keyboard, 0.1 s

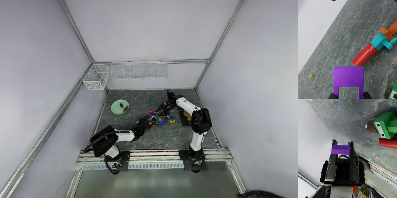R 73 733 423, -82 53 -22, 56 69 -45, 45. L -20 782 405, 30 35 89, 56 69 -46, 27. Camera 889, -1 78 62, 100 1 0

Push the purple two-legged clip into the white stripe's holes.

L> d2 f1 s2 x27
